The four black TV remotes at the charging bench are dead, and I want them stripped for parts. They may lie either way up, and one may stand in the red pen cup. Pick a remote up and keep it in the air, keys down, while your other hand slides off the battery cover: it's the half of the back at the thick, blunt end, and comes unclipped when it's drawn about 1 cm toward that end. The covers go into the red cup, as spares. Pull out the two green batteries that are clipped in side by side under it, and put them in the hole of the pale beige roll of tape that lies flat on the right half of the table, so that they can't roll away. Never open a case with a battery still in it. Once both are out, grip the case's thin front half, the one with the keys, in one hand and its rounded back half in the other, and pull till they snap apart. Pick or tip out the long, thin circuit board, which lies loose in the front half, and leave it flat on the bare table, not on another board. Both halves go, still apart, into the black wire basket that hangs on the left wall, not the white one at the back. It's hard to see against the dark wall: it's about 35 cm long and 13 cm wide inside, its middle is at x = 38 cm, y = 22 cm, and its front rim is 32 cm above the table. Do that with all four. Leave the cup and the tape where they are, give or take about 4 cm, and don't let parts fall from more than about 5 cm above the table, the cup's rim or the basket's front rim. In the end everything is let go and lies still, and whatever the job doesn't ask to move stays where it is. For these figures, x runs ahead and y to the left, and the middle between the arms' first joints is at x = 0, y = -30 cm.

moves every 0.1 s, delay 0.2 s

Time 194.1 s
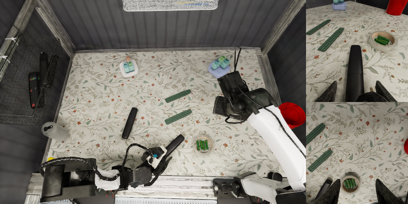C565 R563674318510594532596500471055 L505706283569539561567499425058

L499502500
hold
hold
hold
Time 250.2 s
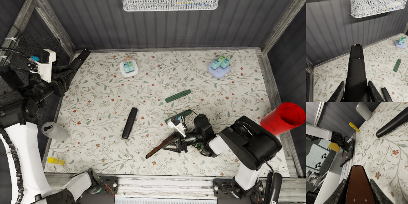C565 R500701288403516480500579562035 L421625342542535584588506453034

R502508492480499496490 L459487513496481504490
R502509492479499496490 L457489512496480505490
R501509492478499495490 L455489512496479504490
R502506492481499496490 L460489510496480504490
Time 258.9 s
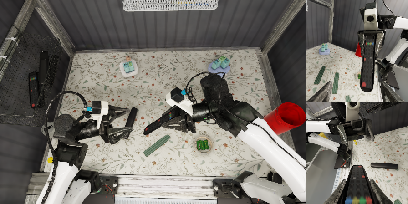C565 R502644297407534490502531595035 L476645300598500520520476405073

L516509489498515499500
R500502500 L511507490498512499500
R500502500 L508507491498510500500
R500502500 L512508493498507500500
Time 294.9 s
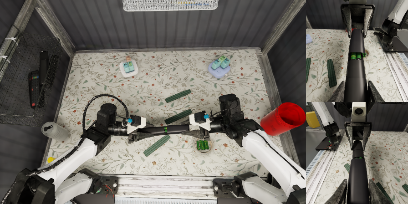C565 R520673299405530499499501600032 L492677299596526499499500400033

hold
hold
hold
hold
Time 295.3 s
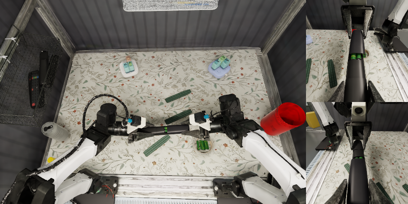C565 R520673299405530499499501600032 L492677299597526500499501400033

R504496501 L501503500
R507491501 L501505500
R512482500 L502510501
R516472501 L502515501
R513472499501502500490 L502515501499496501490
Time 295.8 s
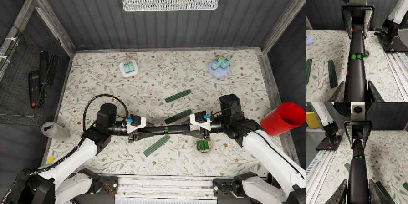C565 R521673299405531499500502600032 L492677300597526500499501400033

R509478495499504500490 L502512501499492501490
R510485493495510498490 L506510505499485502490
R514488497493516495490 L508508511499479503490
R521493501490521493490 L512504516499475504490
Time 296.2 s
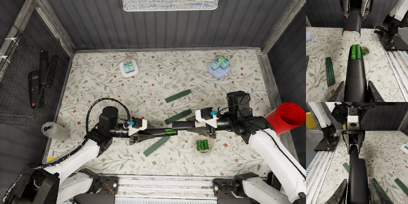C565 R525667300405532504505501600032 L492682298596527501501499400033

R527496505488524492490 L513502522499471504490
R534499507487525491490 L514500527499469503490
R538501507486525491490 L513501529499467503490
R543498507487525491490 L512500531499466503490
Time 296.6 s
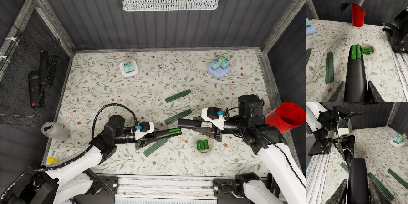C565 R530663300409536520524505597032 L498686297593533514516498401033

R545493507489524491490 L512501532499466503490
R532492503493516493490 L506495531501472501490
R531493500493514493490 L506489533502472499490
R534494500493514493490 L508486532503472499490
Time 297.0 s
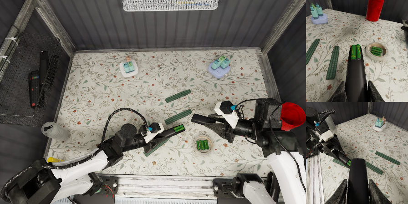C565 R546662304422547541552514584032 L504691300584542534539498408033

R532493501495513493490 L508486527503476498490
R535493502496513493490 L504486521503482497490
R536494500495512493490 L497487519503486497490
R535494501495512493490 L497487517503489497490
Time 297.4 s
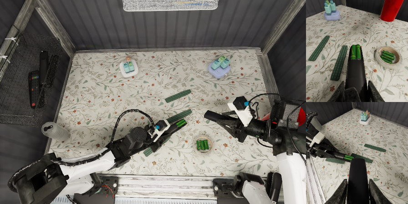C565 R554661305430553548564516575032 L507691303577544546552499414033

R536494501495512493490 L499486515503491497490
R537495500494512493490 L500487513503493497490
R536495500495511493490 L500488511503494497490
R538493501495512492490 L500493506502496498490
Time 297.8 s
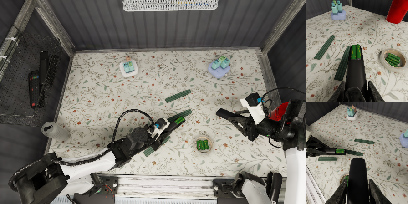C565 R566660306441559555576517563032 L507690306574543552557500418033

R538494501494512492490 L500496503
R535494501495512493490 L501497501
R538494502495513493490 L502497500
R540495502494514493490 L502498499
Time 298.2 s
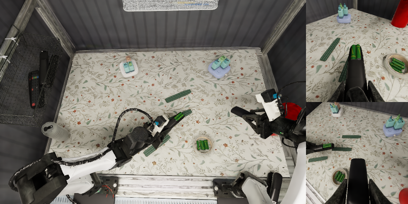C565 R579659308454565560586516549032 L506689308572541556561500421033

R537494502494512493490 L502499499
R538495503494514493490
R540495502493515493490
R536495502494514493490
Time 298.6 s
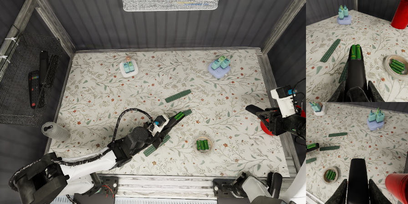C565 R592659309466571562593514535032 L507688308572540556562500421033

R539494503494516493490
R542494504494518492490
R536493504496516493490
R539493505495518492490
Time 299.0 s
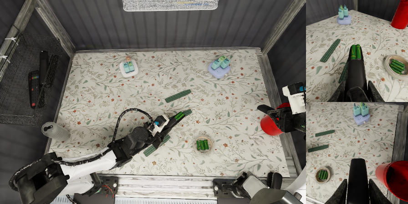C565 R602659310479577561597511520032 L507688308572540556561500421033

R541494505494520491490
R545493506494523490490
R546494506494525489490
R542495504493526488490
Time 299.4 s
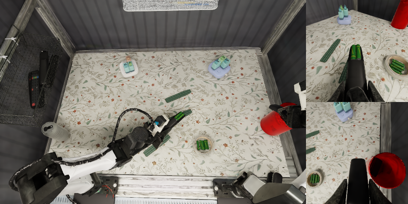C565 R612659311493581558600507502032 L507688308572540556561500421033

R539494504493527488490
R531493504494525488490
R527493503496523489490
R521492502497519490490
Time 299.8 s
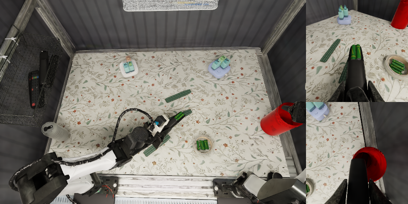C565 R622661311512587549598499479032 L507688308572540556561500421033

R518491501498517491490
R514491502499513492490
R512490502500510493490
R511499502501507494490
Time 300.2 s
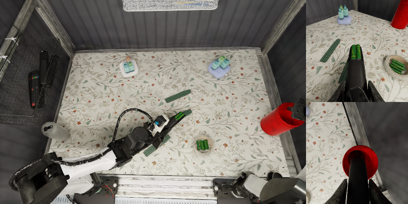C565 R626662311524588540593492464032 L507688308572540556561500421033

R510509503502504495490
R508509503502503496490
R506511502502502496490
R507505504503501494490
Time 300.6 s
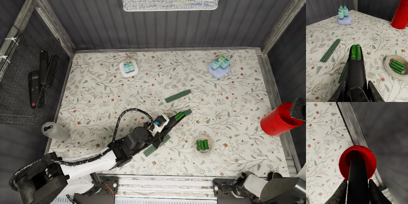C565 R627665311527589537590490458032 L507688308572540556561500421033

R507506503503501494490
R506501503503501495490
R506498503504501495490
R506497503504500495490
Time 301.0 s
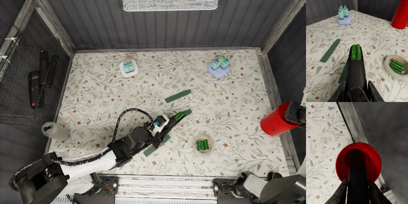C565 R627671311527589536590490458032 L507688308572540556561500421033

R505499502503500495490
R504499502503500495490
R504498502503500495490
R505497502503500495490
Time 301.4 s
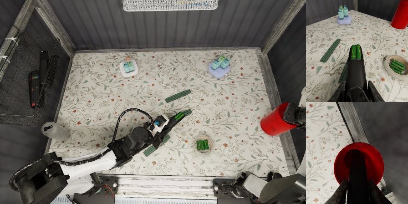C565 R627674311528589537590490458032 L507688308572540556561500421033

R505495502503500495490
R505494502502500495490
R505492502502500496490
R505491501502500496490
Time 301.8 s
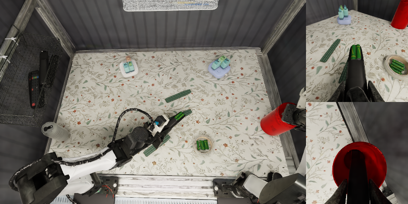C565 R627676311528589537590489458032 L507688308572540556561500421033

R505491501502500496490
R504491501502500496490
R504492502502500496490
R503493501502500496490
R503495501
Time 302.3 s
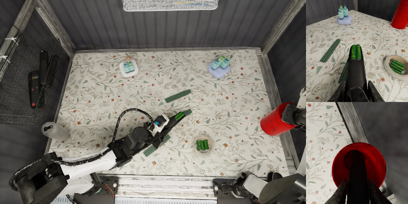C565 R628676312529588538590489457032 L507688308572540556561500421033

R502497501
hold
hold
hold
